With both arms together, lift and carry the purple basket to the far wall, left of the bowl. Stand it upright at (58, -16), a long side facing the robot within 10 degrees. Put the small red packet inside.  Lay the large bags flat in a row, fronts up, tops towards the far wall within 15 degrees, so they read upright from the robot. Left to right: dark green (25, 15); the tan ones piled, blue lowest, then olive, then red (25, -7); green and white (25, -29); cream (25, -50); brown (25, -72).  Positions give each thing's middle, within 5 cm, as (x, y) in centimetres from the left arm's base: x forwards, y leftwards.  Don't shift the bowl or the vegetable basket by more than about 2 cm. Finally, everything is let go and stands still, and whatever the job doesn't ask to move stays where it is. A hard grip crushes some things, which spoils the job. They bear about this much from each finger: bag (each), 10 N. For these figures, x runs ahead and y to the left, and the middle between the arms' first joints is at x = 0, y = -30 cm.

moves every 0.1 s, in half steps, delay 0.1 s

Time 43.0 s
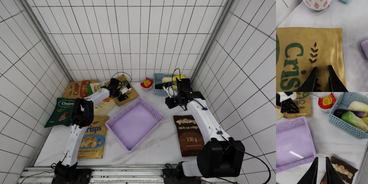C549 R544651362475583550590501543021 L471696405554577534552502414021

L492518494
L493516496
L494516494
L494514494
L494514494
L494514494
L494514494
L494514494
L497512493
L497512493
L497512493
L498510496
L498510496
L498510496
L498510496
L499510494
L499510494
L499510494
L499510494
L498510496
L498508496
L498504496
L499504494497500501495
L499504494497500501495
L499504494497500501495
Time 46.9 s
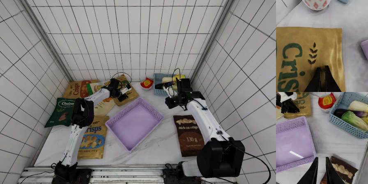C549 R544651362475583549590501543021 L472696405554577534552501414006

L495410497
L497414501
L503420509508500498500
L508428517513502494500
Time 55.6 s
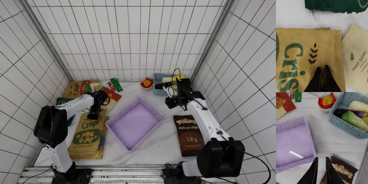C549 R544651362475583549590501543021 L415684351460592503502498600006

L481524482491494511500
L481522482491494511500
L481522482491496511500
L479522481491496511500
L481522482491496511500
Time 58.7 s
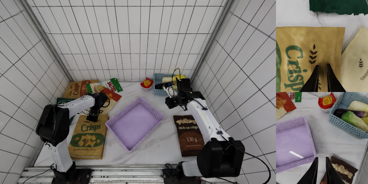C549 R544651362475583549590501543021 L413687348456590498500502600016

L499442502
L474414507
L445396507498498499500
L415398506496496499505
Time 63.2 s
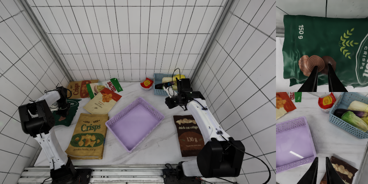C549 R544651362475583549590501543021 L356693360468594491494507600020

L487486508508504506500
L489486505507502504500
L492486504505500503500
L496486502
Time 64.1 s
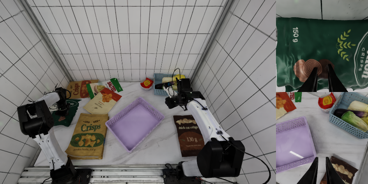C549 R544651362475583549590501543021 L355695360467594495496504600020

L496508502
L498512503
L498514503
L498514503
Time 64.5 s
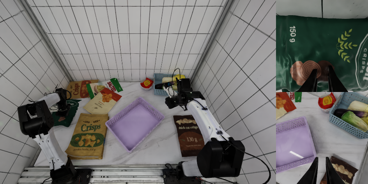C549 R544651362475583549590501543021 L355696360467594496496503600020

L496512502
L496512502
L497512501
L497512501
L497512501
L497512501
L498512499
L498512499
L498512499
L498512499
L498512499
L498512499
L498512499
L498508499
L498504499
L498504499499500502495
L498506499499500502495
L498506499499500502495
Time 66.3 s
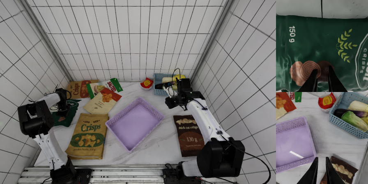C549 R544651362475583549590501543021 L355696361467594496496503600016

L498506499499500502495
L499506497499500502495
L499506497497500501495
L501506498497500501495
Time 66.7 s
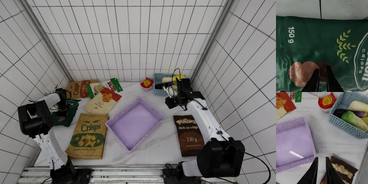C549 R544651362475583549590501543021 L354696361466594497496502600010

L502506497
L502506497
L502506497
L502506497
L502504497
L502502497
L502490497
L502478497
L502444497
L502410497
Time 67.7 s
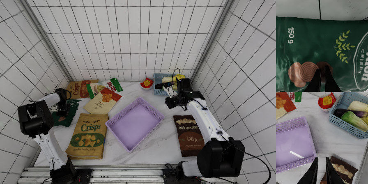C549 R544651362475583549590501543021 L354696361466594497496502600006

L501414498
L501426503
L501444498
L501448503506500502500
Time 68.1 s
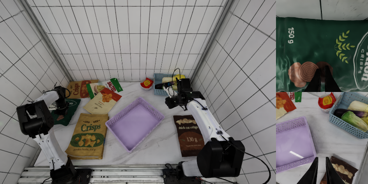C549 R544651362475583549590501543021 L355692360467594492496507600006

L499448509509500504500
L498448511509500504500
L497450512511500505500
L497454512511500505500
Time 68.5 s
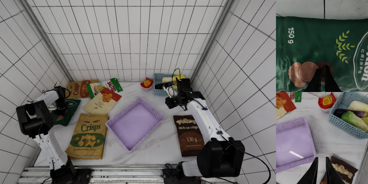C549 R544651362475583549590501543021 L355690360467594492496507600006

L497470508508500503500
L501490503
L500504500
L500506500
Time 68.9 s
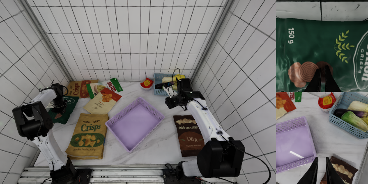C549 R544651362475583549590501543021 L354685361466594496496503600006

L500506500
L500506500
L500506500
L500506500
L500506500
L500506500
L500506500
L500506500
L507506471
L514506442
L522500416501502498500
L512482438506502502500
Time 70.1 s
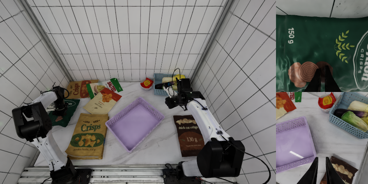C549 R544651362475583549590501543021 L357688354467594493496506600006

L507474447511502502500
L509484443509502501500
L518494423
L515494438504504498500
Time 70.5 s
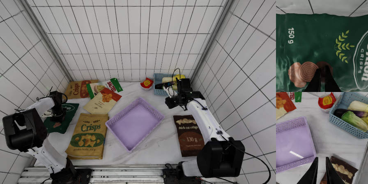C549 R544651362475583549590501543021 L359686343466594495497504600006

L513492441507504497500
L515496438507504497500
L520500422505504496500
L517498442505504496500
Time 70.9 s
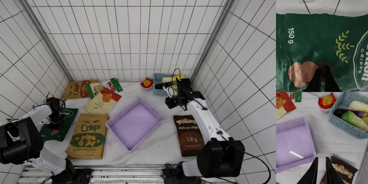C549 R544651362475583549590501543021 L362686331466594495497504600006

L515506452507504497500
L514518461505504496500
L516524458502504497500
L512520467
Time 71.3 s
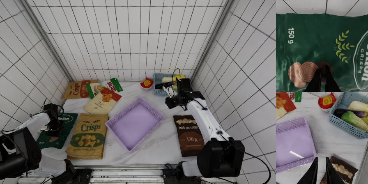C549 R544651362475583549590501543021 L364687321467594496498503600006

L507514478506504499500
L504514486507502497500
L503516492505502496500
L505518496
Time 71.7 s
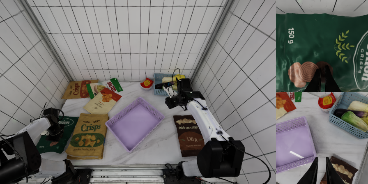C549 R544651362475583549590501543021 L365690317467594497499503600006

L505518496
L506520494
L504522493
L505518496
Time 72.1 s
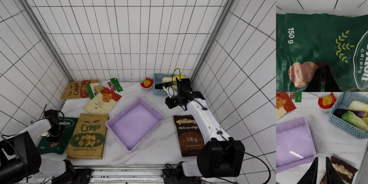C549 R544651362475583549590501543021 L365692316467594498499502600006

L504512498
L503508499
L504508498
L505508496
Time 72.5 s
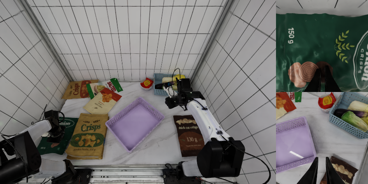C549 R544651362475583549590501543021 L365693316466594499499501600006

L505508496
L505508496
L505506496
L504504498
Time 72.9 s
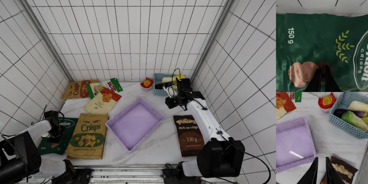C549 R544651362475583549590501543021 L366694316468595499500501600006

hold
hold
hold
L500500500499500502509
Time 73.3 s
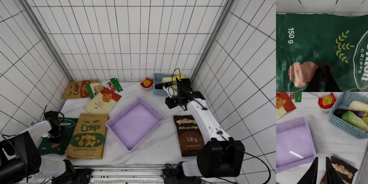C549 R544651362475583549590501543021 L366694316468595499500501600006

L500500500499500502509
L500500500499500502506
hold
hold
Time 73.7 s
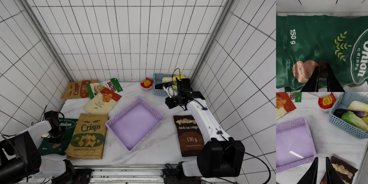C549 R544651362475583549590501543021 L366694316468595499500501600014

hold
L498472499
L498444499
L515412532501504503500
L531386566503508507500
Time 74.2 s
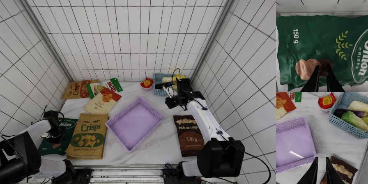C549 R544651362475583549590501543021 L366691316469595498500503600014

L551388586502512508507
L560404580497510508507
L555442563491508506500
L547468553490508508500
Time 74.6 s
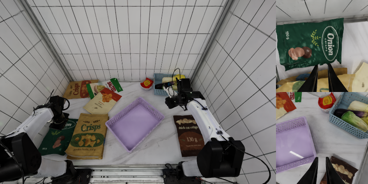C549 R544651362475583549590501543021 L374674333466594506511497599020

L541480551493510510500
L526482534496506509500
L525482545501508510500
L527484554502510511500
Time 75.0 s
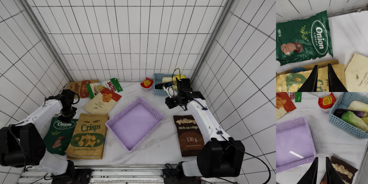C549 R544651362475583549590501543021 L382673342463593506519501598020

L536486572502516511500
L529488558502512511500
L528486559502514511500
L530484563504516512500
